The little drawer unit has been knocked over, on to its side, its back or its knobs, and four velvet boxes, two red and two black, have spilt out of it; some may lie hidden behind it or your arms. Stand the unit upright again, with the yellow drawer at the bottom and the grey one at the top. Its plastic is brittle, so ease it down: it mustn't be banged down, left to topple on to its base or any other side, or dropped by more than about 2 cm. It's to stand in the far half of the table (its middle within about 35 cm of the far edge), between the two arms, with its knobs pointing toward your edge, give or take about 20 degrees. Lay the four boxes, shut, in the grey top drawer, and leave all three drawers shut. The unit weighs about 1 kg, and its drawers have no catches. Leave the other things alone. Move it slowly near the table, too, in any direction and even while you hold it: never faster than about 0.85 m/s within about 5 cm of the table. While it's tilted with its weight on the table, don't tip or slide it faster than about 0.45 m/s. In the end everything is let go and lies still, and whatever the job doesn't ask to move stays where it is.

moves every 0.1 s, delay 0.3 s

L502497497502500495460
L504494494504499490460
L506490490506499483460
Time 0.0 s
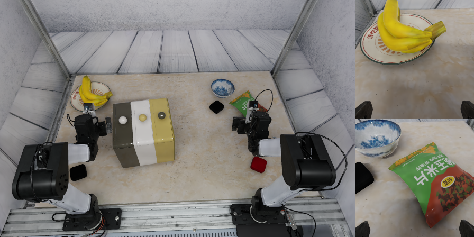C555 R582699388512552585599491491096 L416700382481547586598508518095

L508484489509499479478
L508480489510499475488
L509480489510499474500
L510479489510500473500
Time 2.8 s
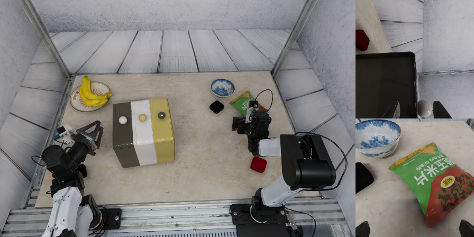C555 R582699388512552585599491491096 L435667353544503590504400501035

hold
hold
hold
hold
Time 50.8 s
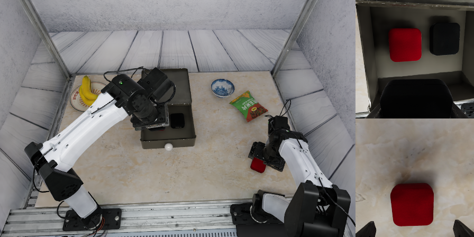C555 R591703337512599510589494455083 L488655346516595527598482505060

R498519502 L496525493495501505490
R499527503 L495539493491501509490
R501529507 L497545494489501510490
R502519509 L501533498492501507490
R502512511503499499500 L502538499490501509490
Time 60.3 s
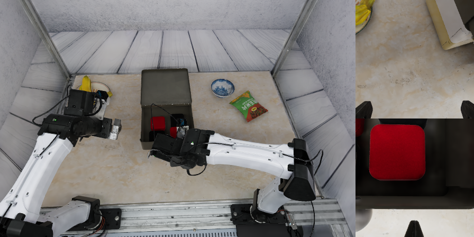C555 R510673336506587549599489507000 L442667352511583555597502478095

R487486543506498505500
R486486547505499505500
R487486552506499506500
R487486551505498506500
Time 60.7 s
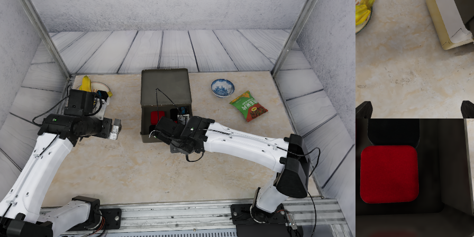C555 R510674347507586550599488506000 L442667352511583555597502478095

R487486549505498505500
R486486549505498505500
R486486548506498505500
R487486541506498505500
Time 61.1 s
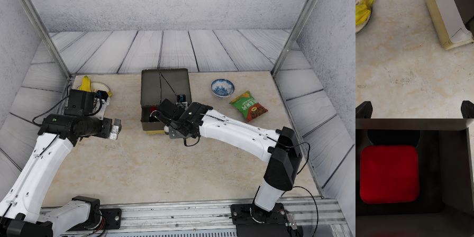C555 R509674361507586550599488506000 L442667352511583555597502478095

R489485535506499506500
R489485529506499505500
R490485527505499505500
R490486521505499505500
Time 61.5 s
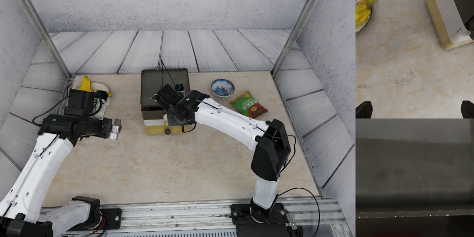C555 R507674371507586550599488506000 L442667352511583555597502478095

R492487516505500505500
R494483499506501505500
R495479485506501505500
R496466471506501505540
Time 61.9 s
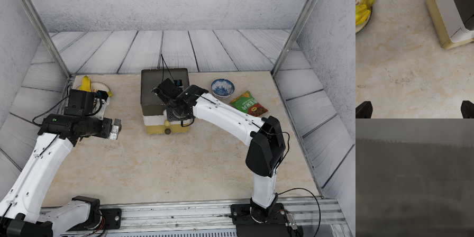C555 R506674376506587550599489508000 L442667352511583555597502478095

R499450462507502505540
R502439467507503506540
R506436476507505505531
R507451490506506504523
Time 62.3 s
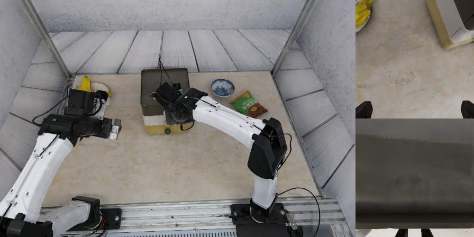C555 R505672368505587549599489511039 L442667352511583555597502478095

R508468496505505503508
R508482499504504502500
R505484501505504502500
R503483502505504503500
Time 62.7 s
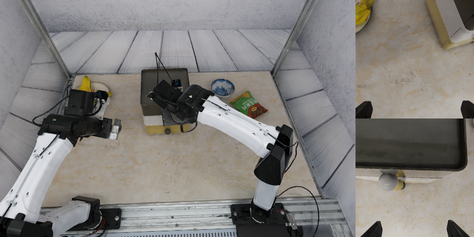C555 R505659362503586551599491510070 L442667352511583555597502478095

R502483503506503504500
R500483503505502504500
R500486502505502504500
R498489502504501503500
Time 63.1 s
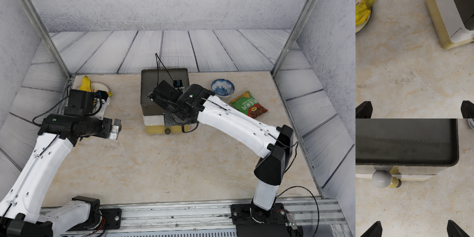C555 R506659361505586551599489508070 L442667352511583555597502478095

R498495502502500502500
R498499502
R498500502
hold
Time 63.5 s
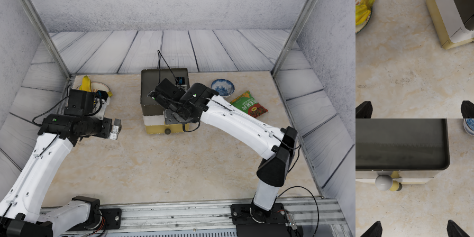C555 R507656361504584554599492506070 L442667352511583555597502478095

hold
hold
hold
hold
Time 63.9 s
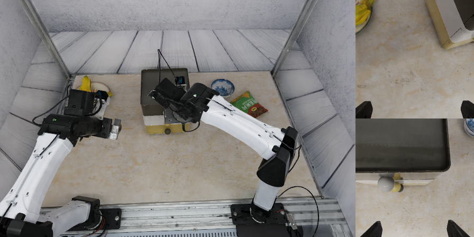C555 R506655362503584554600493506070 L442667352511583555597502478095

hold
R499502499
R499502499
R500502499
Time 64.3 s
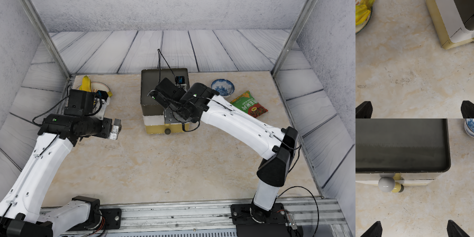C555 R506655362503584555600493506070 L442667352511583555597502478095

R500502500
R500502499
R499502499
R499502499
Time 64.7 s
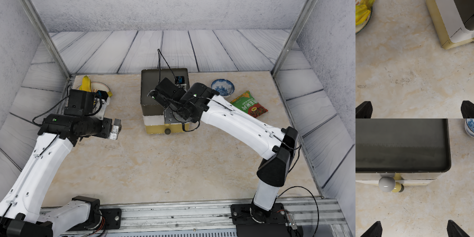C555 R506655362503584554600493507070 L442667352511583555597502478095

done
